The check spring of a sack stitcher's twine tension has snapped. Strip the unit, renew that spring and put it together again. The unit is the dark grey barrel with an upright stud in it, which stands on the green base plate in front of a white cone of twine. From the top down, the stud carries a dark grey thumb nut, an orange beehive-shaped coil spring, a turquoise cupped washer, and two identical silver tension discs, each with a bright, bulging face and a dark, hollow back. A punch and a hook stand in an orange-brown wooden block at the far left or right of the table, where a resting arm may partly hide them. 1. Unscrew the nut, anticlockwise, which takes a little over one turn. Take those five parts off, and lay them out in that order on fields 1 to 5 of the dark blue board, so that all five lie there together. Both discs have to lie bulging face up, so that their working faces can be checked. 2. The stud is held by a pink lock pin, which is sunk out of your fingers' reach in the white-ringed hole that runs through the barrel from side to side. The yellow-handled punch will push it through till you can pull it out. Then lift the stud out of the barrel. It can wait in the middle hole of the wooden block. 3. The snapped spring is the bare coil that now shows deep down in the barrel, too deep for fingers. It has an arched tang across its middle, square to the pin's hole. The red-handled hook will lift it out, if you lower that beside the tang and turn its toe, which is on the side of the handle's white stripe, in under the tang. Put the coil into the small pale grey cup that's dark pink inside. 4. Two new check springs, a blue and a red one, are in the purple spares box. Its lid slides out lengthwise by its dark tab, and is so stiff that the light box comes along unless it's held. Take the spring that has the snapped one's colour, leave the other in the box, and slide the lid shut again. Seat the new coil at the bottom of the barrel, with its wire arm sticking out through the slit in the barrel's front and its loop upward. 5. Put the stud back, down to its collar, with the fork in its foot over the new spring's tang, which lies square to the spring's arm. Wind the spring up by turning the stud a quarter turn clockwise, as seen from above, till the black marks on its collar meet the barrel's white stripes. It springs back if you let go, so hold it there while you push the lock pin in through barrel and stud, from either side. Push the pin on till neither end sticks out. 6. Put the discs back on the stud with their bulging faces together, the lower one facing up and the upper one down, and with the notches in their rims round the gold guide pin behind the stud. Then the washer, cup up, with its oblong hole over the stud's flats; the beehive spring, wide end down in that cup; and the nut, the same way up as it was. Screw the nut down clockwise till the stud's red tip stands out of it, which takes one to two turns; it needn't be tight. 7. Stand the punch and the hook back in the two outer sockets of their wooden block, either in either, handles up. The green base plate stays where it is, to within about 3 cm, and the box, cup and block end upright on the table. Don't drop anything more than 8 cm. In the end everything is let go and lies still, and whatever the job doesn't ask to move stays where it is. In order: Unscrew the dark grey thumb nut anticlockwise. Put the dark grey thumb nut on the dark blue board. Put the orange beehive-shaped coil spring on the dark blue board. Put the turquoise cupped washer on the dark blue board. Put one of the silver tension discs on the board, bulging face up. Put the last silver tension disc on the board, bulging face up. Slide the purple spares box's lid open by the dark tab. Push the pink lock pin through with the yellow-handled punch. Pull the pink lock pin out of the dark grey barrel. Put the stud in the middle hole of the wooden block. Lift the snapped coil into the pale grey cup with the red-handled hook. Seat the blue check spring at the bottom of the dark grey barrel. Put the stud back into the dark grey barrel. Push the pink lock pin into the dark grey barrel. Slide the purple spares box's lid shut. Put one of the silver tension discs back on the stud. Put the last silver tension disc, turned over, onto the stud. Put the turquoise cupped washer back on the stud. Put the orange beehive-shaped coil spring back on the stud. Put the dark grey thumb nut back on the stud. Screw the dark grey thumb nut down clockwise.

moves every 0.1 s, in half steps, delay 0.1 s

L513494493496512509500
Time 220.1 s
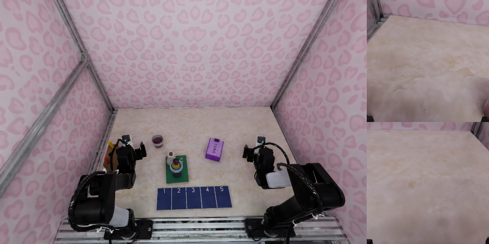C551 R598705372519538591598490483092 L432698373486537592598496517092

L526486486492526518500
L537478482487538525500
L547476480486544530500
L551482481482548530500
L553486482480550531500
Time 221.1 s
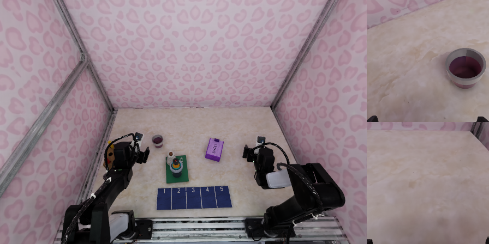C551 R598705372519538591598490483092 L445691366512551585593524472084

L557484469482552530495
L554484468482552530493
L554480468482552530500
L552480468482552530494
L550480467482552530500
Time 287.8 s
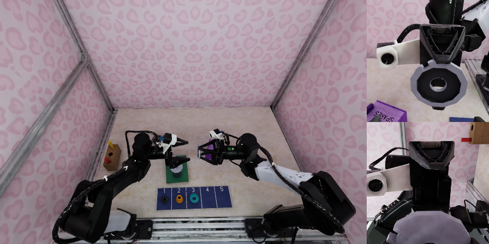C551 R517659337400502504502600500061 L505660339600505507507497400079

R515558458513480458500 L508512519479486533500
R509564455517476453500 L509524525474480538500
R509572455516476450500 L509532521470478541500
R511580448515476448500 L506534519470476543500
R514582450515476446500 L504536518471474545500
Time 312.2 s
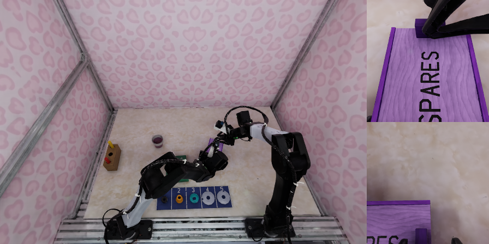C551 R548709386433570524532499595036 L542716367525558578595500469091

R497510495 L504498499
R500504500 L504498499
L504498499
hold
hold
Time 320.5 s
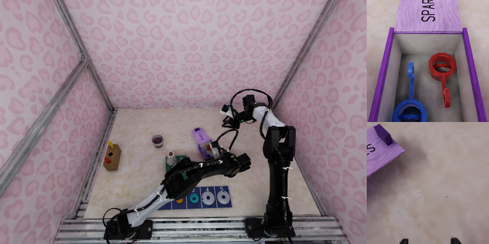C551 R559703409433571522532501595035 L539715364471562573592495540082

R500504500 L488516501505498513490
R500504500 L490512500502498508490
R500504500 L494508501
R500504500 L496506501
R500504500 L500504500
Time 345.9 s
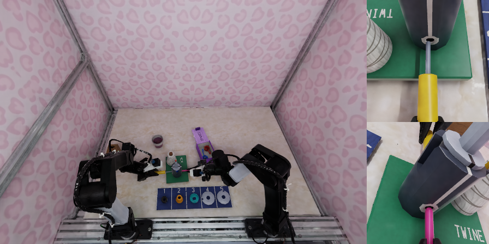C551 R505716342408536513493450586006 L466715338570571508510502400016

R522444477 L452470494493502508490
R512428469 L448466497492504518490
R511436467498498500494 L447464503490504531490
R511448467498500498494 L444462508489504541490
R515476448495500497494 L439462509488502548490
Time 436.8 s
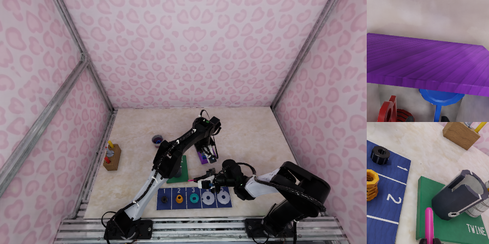C551 R512705325408536514493449586006 L528719372505600504407506463024

L502486502
L502486502
L502488500
L502490500
L502494500
hold
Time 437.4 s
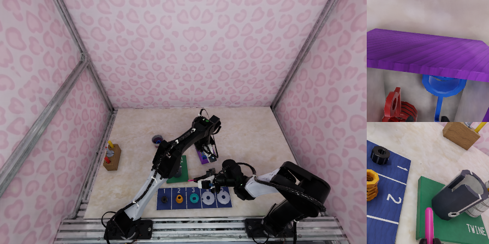C551 R512705325408536514493449586006 L528717373506600506407507463024

L500504498
L499508496
L499510496
L499508496
L499508496
L499508496
L500508498
L500506498
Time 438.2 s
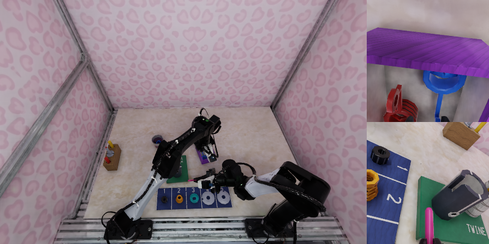C551 R512705325408536514493449586006 L528717372506600506407507463024

L502504500
L502504500
hold
hold
L500502502500500502492
L500502502500500502492
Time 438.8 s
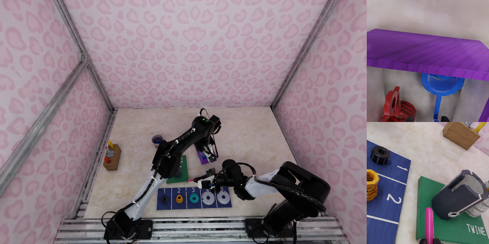C551 R512705325408536514493449586006 L528717372505600505407507463020

L500502502500500500487
L498508500498500502489
L496512499497500503491
L497512497
L497512497
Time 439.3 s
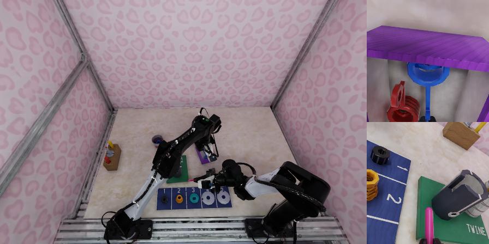C551 R512705325408536514493449586006 L528716373506600506408508463003

L497510497
L497510497
L497494497500500502497
L497476497
L498456498503500497498
L498436502509500492498
L498418500512498489498
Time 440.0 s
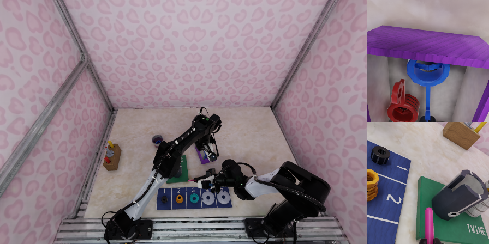C551 R512705325408536514493449586006 L528715372505600505407507463003

L500396498515496486498
L503370495517482484498
L499362486517468482498
L488384480512454487498
L480404474508446490498
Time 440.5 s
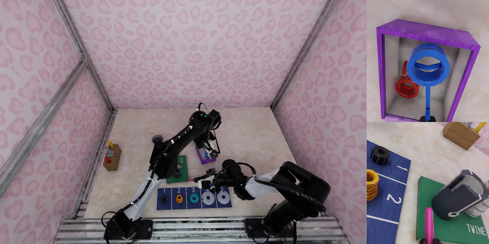C551 R512705325408536514493449586006 L527701371509599510413512453003

L478430472505442493498
L476446474503440493498
L476452476505438493498
L477448480506438490498
L480444482510438490498
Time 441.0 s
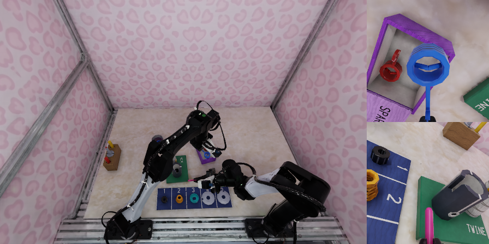C551 R512705325408536514493449586006 L521698364503600507433508426003

L484440485512438487498
L484442485512438487498
L485444487512438487498
L483448485510438490498
L483448485510438490498
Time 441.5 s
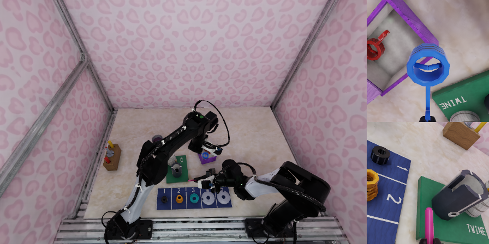C551 R512705325408536514493449586006 L517694359501600507464507407003

L482450481510440490498
L479450478510440490498
L477450478510440490498
L479450480510438490497
L479452480509438492497
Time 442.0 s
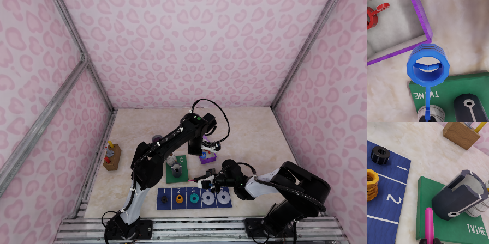C551 R512705325408536514493449586006 L513692354499600507494507400003

L477454478509438492497
L475456477507438492497
L472456475507438492497
L472454475507438492497
L472456475507438492497
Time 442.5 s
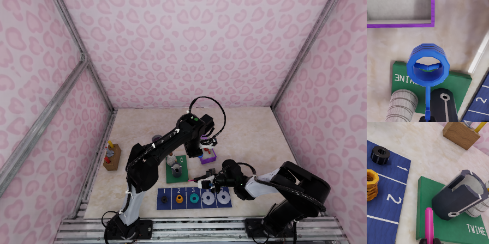C551 R512705325408536514493449586006 L509689349497600505533505406003

L470456476507438492497
L470458476507438492497
L470458476507438492497
L470460474505438493497
L472460473505438493497
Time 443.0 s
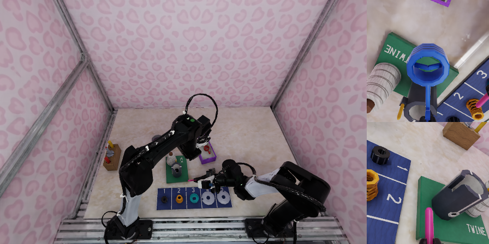C551 R512705325408536514493449586006 L504686344495600502564505423003

L471462471504438491497
L471464469504438491497
L471464469504438491497
L471464471505438493497
L472464473505438493497
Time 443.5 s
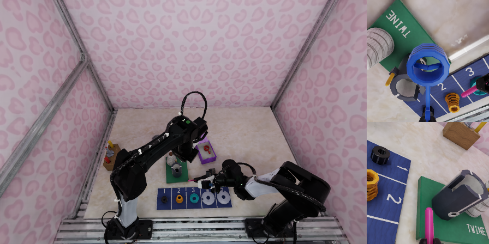C551 R512705325408536514493449586006 L500684339495600499585504447003

L470468474503436493497
L468468474503436493497
L466484475503436493497
L467502472505436493497
L475518479505446493497
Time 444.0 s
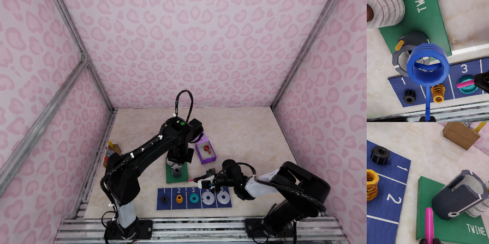C551 R512705325408536514493449586006 L495682333496600495598503480003

L486522493509458492497
L497518505512468489497
L498514509514474491497
L500506510514478489497
L500500510514482489497
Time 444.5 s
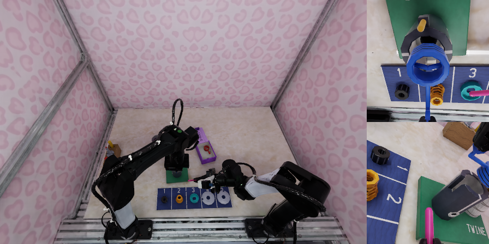C551 R512705325408536514493449586006 L492690329495599491600505501003

L500494510514486491497
L498494511512490491497
L498494511512492491497
L498496511513494493497
L498496511513494493497
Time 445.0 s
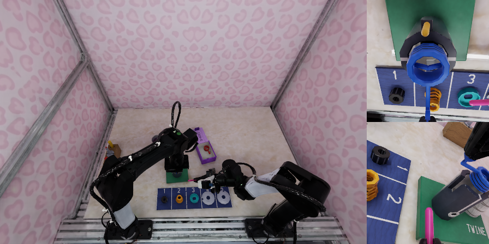C551 R512705325408536514493449586006 L492693329497600492600504507003

L498492511513496493497
L498488511511496494497
L498484511511496494497
L498484509511496494497
L498484509511496494497
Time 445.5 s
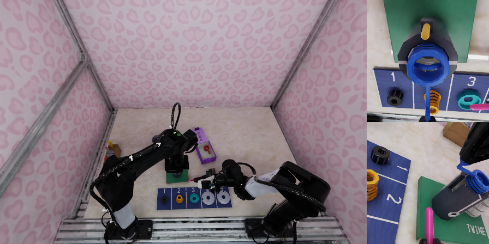C551 R512705325408536514493449586006 L492694329497600492600503507003

L498484509511496494497
L498484509511496494497
L500490508507498496497
L497498505
L497504503
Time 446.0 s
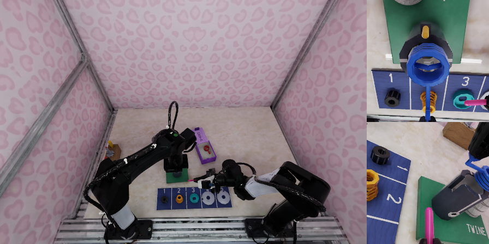C551 R512705325408536514493449586006 L492691330501600497600499509003

L497504503
hold
hold
hold
hold
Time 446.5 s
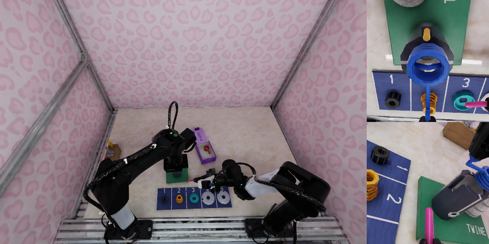C551 R512705325408536514493449586006 L492692330501600497600499509003

hold
L501504496
L504508491
L503510487
L503512485
L502506489
L505500493
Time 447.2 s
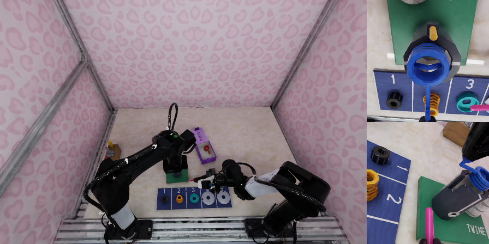C551 R512705325408536514493449586006 L491694330499600496600501510003

L505498495
L507498494
L505498495
L505498495
L505498495
L503498495
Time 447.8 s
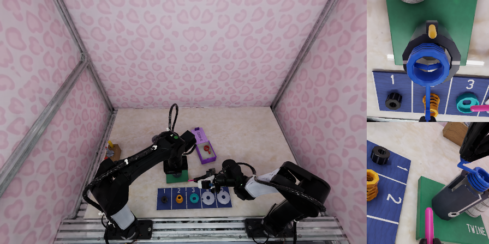C551 R512705325408536514493449586006 L492694329500600497600501510003

L502496498
hold
hold
hold
hold
hold
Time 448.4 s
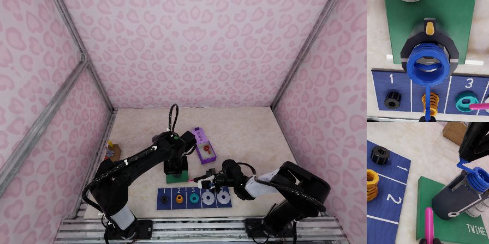C551 R512705325408536514493449586006 L492694329500600497600500509003

L502504500
L502510502
L502516502
L502522502
L502524502
L505526503
L505528503
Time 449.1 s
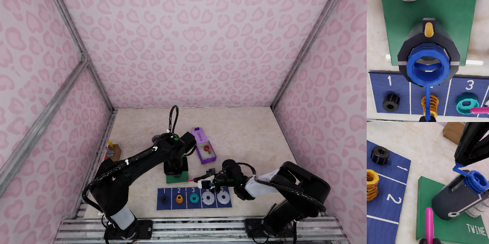C551 R512705325408536514493449586006 L492696329501600497600500509003

L505532503
L503528503
L503528503
L503528503
L502530502
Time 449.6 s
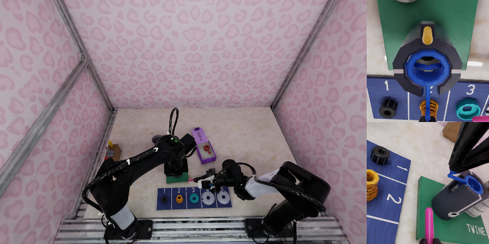C551 R512705325408536514493449586006 L492699329501600498600499509003

L502532500
L500532500
L500528500
L502522502
L502518502
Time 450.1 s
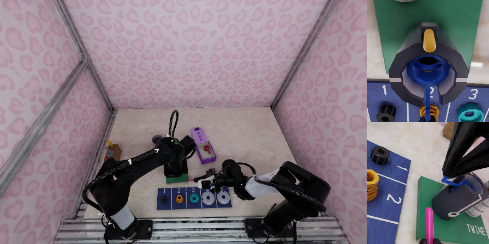C551 R512705325408536514493449586006 L492701329502600498600499509003

L500516500
L500516500
L500516500
L500516500
L500512500
L500506500
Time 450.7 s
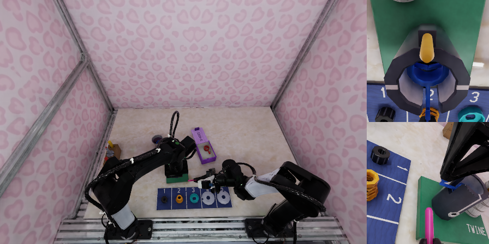C551 R512705325408536514493449586006 L492703329500600497600500509003

hold
hold
L500500500500502500519
L500500500500502500519
L500500500500500500514
hold
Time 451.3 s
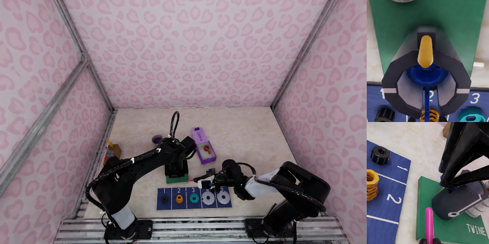C551 R512705325408536514493449586006 L492703329501600497600500509021

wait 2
L498472498
L497444497
L484426503500506500500
L472418510502512500500
L442436515500526500500
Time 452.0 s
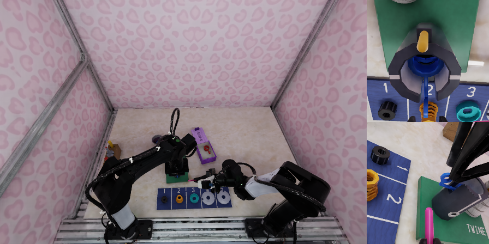C551 R512705325408536514493449586006 L493698329500600497600500508021

L418448520500536500500
L426462516502536500500
L428466516502542500506
L426472516504548499506
L434476514502544502500
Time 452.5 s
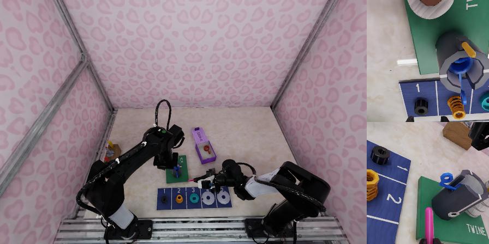C551 R512705325408536514493449586006 L479692335500600496599499489026

L426476516502546502500
L422476517502550502500
L432476515504544501500
L426472518506546501500
L425470520506552501500
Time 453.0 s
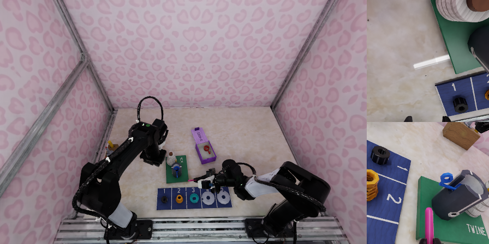C551 R512705325408536514493449586006 L465690339500600496595499467026

L436472518504546501500
L429468522506546501506
L428466526506552501506
L438468524506546501500
L430470525506546501500
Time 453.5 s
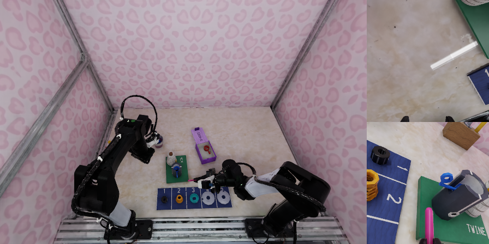C551 R512705325408536514493449586006 L453688343500600497585499448032

L430474525502552502500
L437478522502544500500
L432478525502546502500
L429478523502552502500
L440476523502544502500
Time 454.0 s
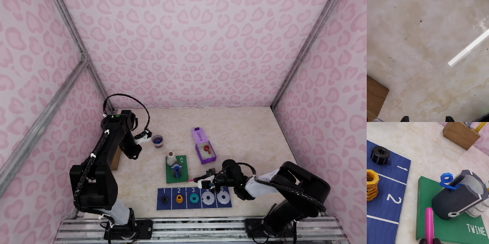C551 R512705325408536514493449586006 L438685348499600498568499427032

L434476525502546502500
L429476523500550500500
L437478520500544500500
L432478519500546500500
L432478519500550500500
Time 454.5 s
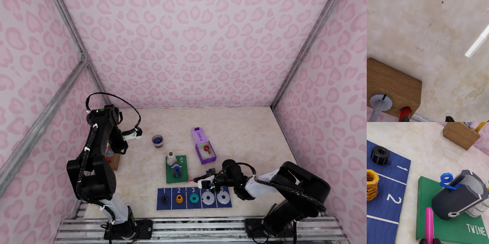C551 R512705325408536514493449586006 L424683353499600499549500413032

L440478517500544500500
L436480516500544500500
L441480513500544500500
L442478515500542500500
L459482507500532498500
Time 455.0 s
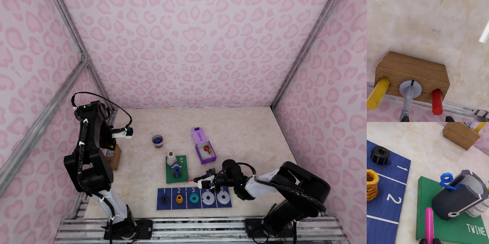C551 R512705325408536514493449586006 L411680358498600501527501404032

L470492504498528498500
L476500501498524498500
L474502504500520498500
L474502504500518498500
L477498505502516500500
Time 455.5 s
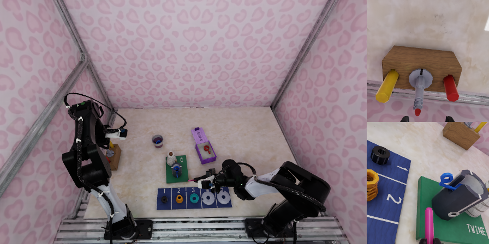C551 R512705325408536514493449586006 L406682359499600499515499401032

L479496509502514500500
L479496509504512499500
L477498509504510499500
L479498507504510499500
L483496508504508499500
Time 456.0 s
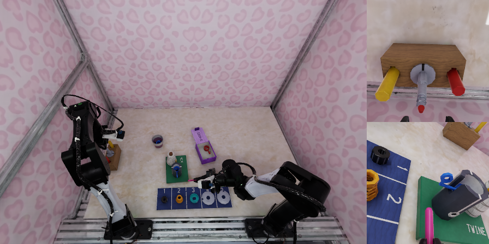C551 R512705325408536514493449586006 L403683360499600498508498400032

L490492508504506499500
L491490508
L493490506
L495490505
L495492503
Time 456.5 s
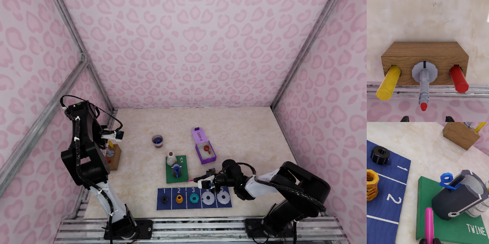C551 R512705325408536514493449586006 L402683361499600499505499400032

L497492503
hold
hold
L505500497
L503502497
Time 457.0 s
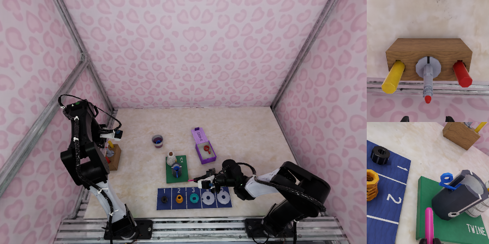C551 R512705325408536514493449586006 L401682361499600500504500400032

hold
hold
hold
hold
L501518504502498502500
L500536510505500503500
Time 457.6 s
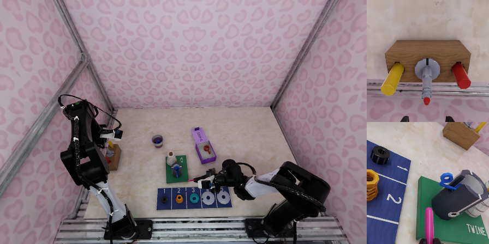C551 R512705325408536514493449586006 L401682361500600500504500400032

L500554510
L499554515507500505500
L498546517510500506500
L496538519510500506500
L496528517510500506500
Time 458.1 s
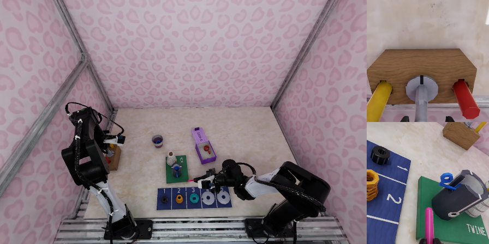C551 R512705325408536514493449586006 L402695360501600497504497400032

L497522515510500506500
L498522511507500505500
L500518508507500505500
L500514510507500505500
L500508508505500505500
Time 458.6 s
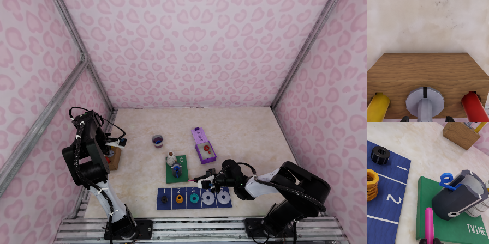C551 R512705325408536514493449586006 L402700361501600499504499400032

L502508508505500503500
L503510503
L504516501
L504512501
L503504505
